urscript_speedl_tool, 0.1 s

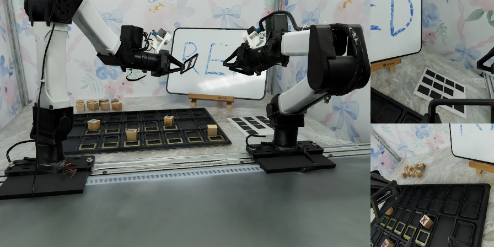R 143 155 1031, -70 30 65, 69 53 50, 31. L -16 167 1076, 91 20 36, 41 -38 -83, 5. Camera 373, 0 32 95, 100 0 0

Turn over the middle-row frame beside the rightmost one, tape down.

speedl(in_tool([-0.061, 0.192, 0.009, -0.92, -0.66, 0.06]), a=5) # right
rq_move(168) # right
speedl(in_tool([-0.065, -0.036, 0.070, 0.26, -0.80, 0.49]), a=5) # left
rq_move(255) # left
